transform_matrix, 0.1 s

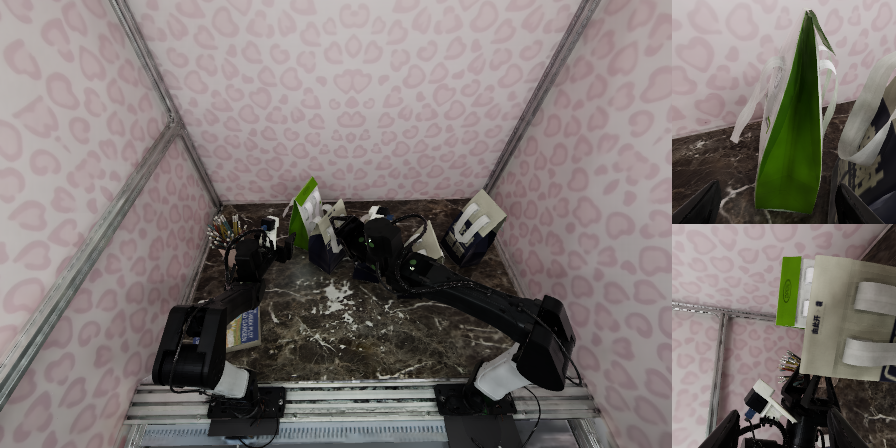R 354 54 315, 77 58 -26, -6 -34 -94, 53. L 437 228 189, 92 -34 -18, -35 -94 -1, 72. Camera -110 57 893, 64 0 -77, -1 -100 -1
right matrix: 0.632 -0.058 0.772 0.354 -0.739 -0.343 0.580 0.054 0.231 -0.938 -0.260 0.315; gripper: 0.053
left matrix: 0.164 -0.348 0.923 0.437 -0.071 -0.937 -0.341 0.228 0.984 -0.010 -0.178 0.189; gripper: 0.072

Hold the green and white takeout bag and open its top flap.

right matrix: 0.671 -0.023 0.742 0.357 -0.729 -0.204 0.653 0.097 0.137 -0.979 -0.154 0.329; gripper: 0.054
left matrix: 0.168 -0.397 0.903 0.446 -0.071 -0.918 -0.390 0.218 0.983 0.001 -0.182 0.197; gripper: 0.071
